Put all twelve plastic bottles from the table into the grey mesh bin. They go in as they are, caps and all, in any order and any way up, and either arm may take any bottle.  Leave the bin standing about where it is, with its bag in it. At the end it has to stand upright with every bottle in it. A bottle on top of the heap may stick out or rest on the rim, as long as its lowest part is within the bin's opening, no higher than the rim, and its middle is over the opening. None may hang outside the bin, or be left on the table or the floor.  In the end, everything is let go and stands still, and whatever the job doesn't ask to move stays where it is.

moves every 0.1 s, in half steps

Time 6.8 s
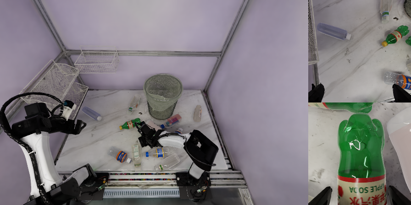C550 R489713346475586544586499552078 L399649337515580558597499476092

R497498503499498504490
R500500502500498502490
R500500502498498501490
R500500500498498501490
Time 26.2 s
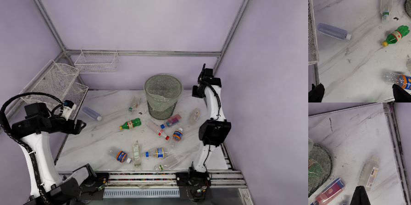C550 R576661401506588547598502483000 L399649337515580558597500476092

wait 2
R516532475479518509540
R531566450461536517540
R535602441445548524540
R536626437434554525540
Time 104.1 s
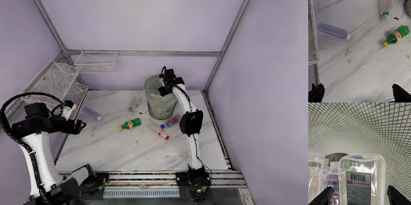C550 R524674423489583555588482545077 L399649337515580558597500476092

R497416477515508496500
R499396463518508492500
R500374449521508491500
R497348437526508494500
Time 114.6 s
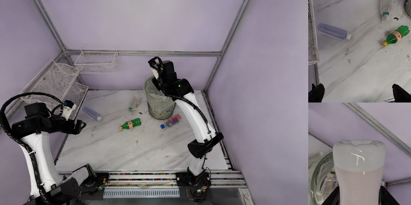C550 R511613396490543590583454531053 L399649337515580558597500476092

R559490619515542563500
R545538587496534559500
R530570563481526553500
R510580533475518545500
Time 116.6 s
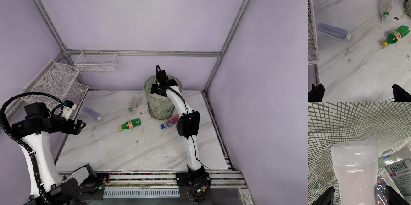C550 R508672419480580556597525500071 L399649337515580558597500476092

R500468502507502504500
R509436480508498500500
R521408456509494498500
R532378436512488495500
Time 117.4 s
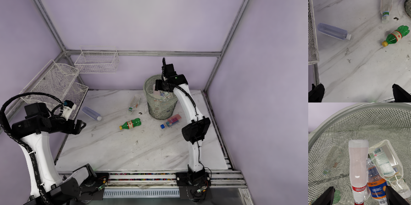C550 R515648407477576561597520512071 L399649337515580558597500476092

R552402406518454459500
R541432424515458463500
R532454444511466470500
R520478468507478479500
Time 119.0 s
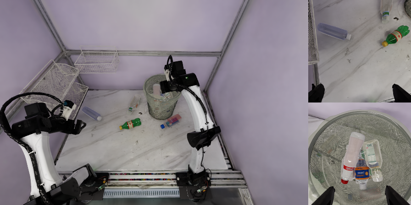C550 R521637396478575563594500533071 L399649337515580558597500476092

hold
R456488487511470488512
R413474470523440475512
R380470459531420466507
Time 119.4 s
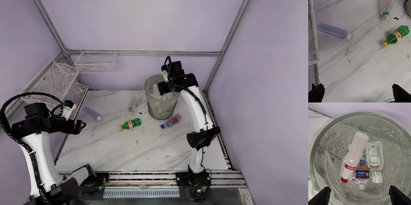C550 R519636395477575562591494541083 L399649337515580558597500476092

R358464449536412463500
R358474449538410462500
R361484452541412460500
R361514454535410457500
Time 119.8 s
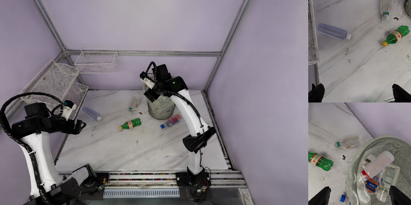C550 R494634383461572558555468577083 L399649337515580558597500476092

R359540453532410452500
R368584458521416449500
R374618459510420449500
R399646465498430450500
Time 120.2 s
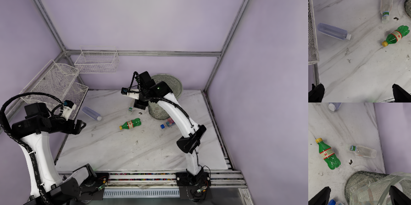C550 R474643374455576546509453588083 L399649337515580558597500476092

R417666469490440450500
R441680473478450454500
R455688475474456456500
R468678478472464462500
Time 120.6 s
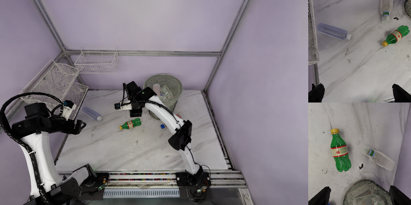C550 R466663371462587532482459589083 L399649337515580558597500476092

R476666480471470466500
R480640481476478473500
R484620482479486478500
R488578483485490486500
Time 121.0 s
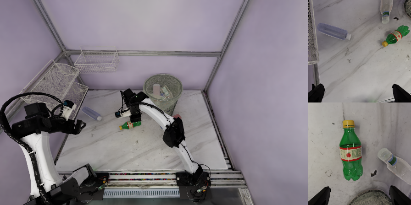C550 R464685371473594519467473590083 L399649337515580558597500476092

R490552483488492491500
R492538484489494493500
R492536484491496494500
R492536484491496494500
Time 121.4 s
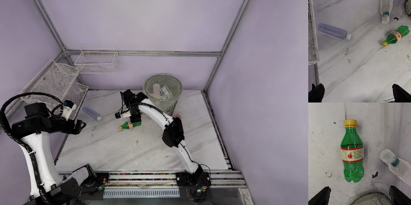C550 R464686370474595518466474590083 L399649337515580558597500476092

R491534485491496494500
R493532486491496494500
R496522491493498496500
R499504496
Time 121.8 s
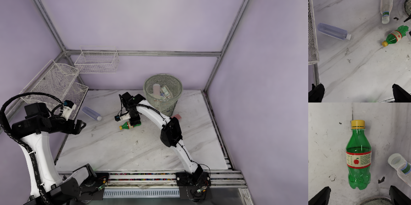C550 R463692368477596513463479591083 L399649337515580558597500476092

R498488500
R498486501
R500488502
R500494502
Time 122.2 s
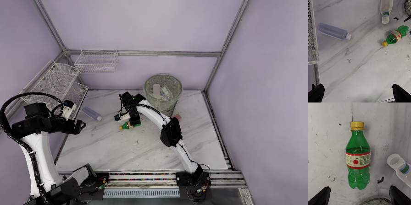C550 R463691368476596513463479591083 L399649337515580558597500476092

R502496500
R502496500
R502496500
R502496500
R502496500
R472534514507500506500
R444572527513500514500
R445602524510500511500
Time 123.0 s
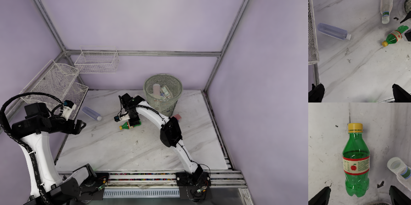C550 R460697369475596514463477590083 L399649337515580558597500476092

R455612518507500506500
R472594512502502500500
R491588504497502495500
R498568500495502495495
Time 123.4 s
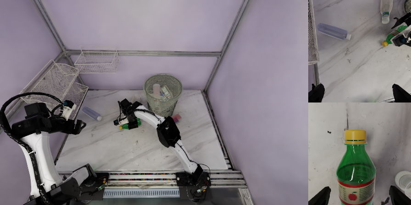C550 R457707370473595515463475589083 L399649337515580558597500476092

R500550500495502495495
R498536501497502497490
R498532501497502497490
R498530501499502498490
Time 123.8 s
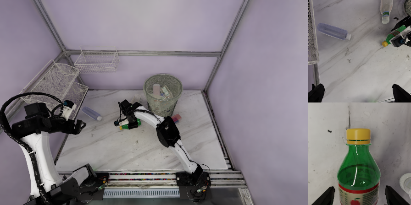C550 R457709370474596514463476590069 L399649337515580558597500476092

R498530501499502498490
R500526500499502498490
R502520499499502498490
R503512497499500498490
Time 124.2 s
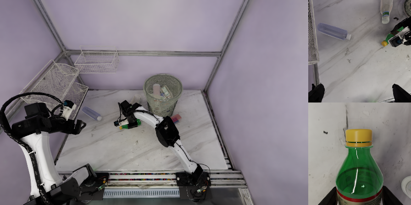C550 R456711371474595515463476590059 L399649337515580558597500476092

R503512497499500496490
R505512495497500495490
R505512495497500495495
R505512495497500495495
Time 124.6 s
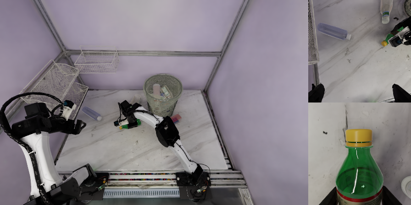C550 R456711371474595515463476590057 L399649337515580558597500476092

R505512495497500495495
R505510497499500496505
R505510497
R505510497
R505510497
R505510497
R503510497
R503510497
R503510497
R503510497
R503510497
R503510497
R505510497
R517456488493502494500
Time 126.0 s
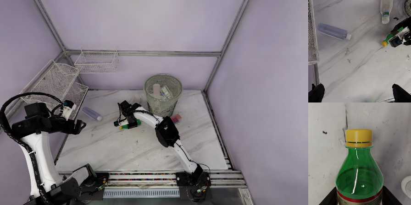C550 R456711371475596515463476590057 L399649337515580558597500476092

R530404477490506489500
R522342485497518505500
R506286499510528525500
R497256514522538544500
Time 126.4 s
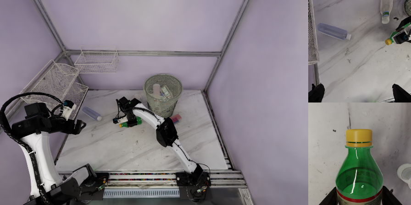C550 R458700369479597512470481594057 L399649337515580558597500476092

R493230519529544557500
R497210520533548568500
R501198523535550576500
R515204522534552580500
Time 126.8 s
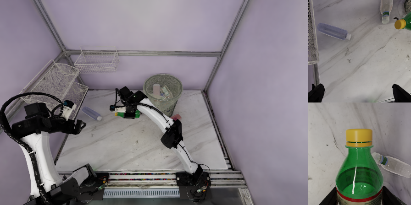C550 R457671371462588528497469595057 L399649337515580558597500476092

R524208527533554582500
R544214531535556583500
R560216539537558583500
R599236551537564577500
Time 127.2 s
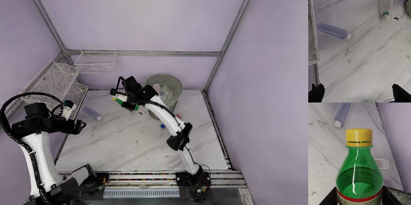C550 R460645374449573546530465589057 L399649337515580558597500476092

R624248559536570571500
R650288568533576559500
R666324571529580548500
R680368573521584540500
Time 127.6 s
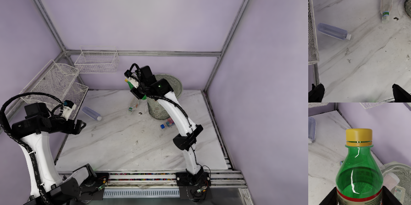C550 R479628386459561568565467569057 L399649337515580558597500476092

R684392574518586537500
R684414572513588538500
R686426566513590540500
R670456562509588539500
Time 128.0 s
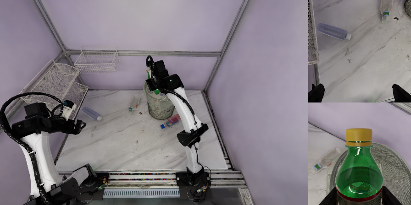C550 R501627399482561577588475540057 L399649337515580558597500476092

R652492562503584538500
R606540546489568530500
R566576533478552523500
R530582511475534519500
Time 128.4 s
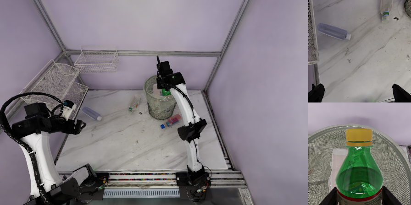C550 R520644409506572569599487505057 L399649337515580558597500476092

R515566499477524517500
R505548489482518516500
R497546489484516517500
R492546490484514515500
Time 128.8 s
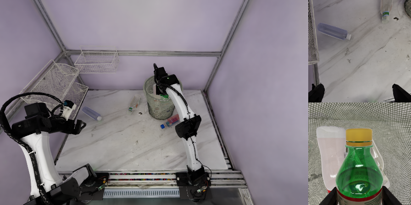C550 R519661407509584553599490499057 L399649337515580558597500476092

R494546490485512513500
R499526498494510509500
R502506500501506506500
R502480507508504508521
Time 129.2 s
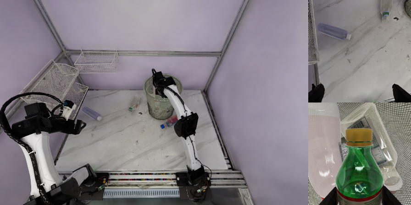C550 R519672406512589543599490495061 L399649337515580558597500476092

R500470508510502509521
R500466508510500509514
R500462510513500507500
R500462510513500507500
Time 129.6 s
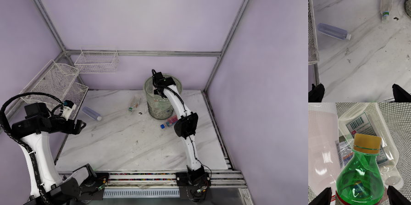C550 R519673405512590542599489495078 L399649337515580558597500476092

R500462510513500507500
R497420520526494511500
R491378529539488516500
R489346530550482516500
R492324525554480515500
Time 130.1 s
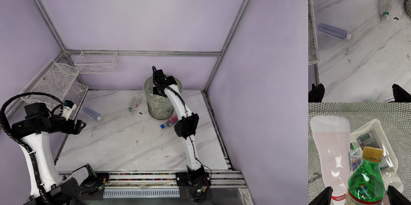C550 R516665409505586551600495499078 L399649337515580558597500476092

R500314508552472513500
R503310497552464513500
R514332458539452509500
R522352427528442505500
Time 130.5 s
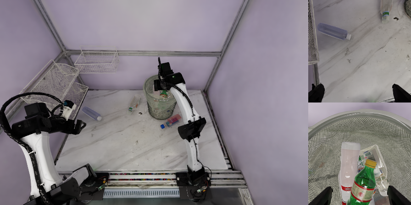C550 R516645407489576564599500516078 L399649337515580558597500476092

R531406417512452501500
R533450424502466499500
R523482446499480498500
R511490470500488498500
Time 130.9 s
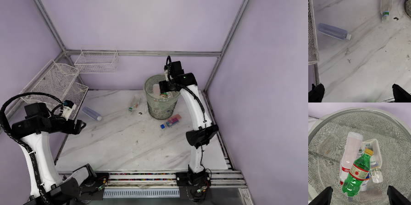C550 R521640398480577561595500531078 L399649337515580558597500476092

R506480485506494499500
R507470487508496500500
R509466490510498500500
R509464490510498500500
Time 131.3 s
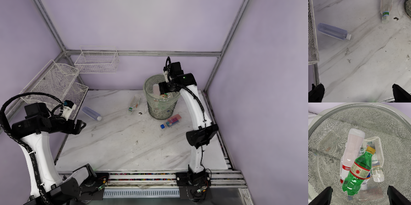C550 R520641397479577560594500533078 L399649337515580558597500476092

R509464490510500500500
R508470492508500500500
R505480495506500501500
R503494503
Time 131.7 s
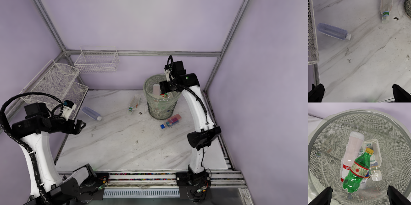C550 R521636395478575563594499533078 L399649337515580558597500476092

R501502504
R499504506
R497504505
R497504503
R497504503
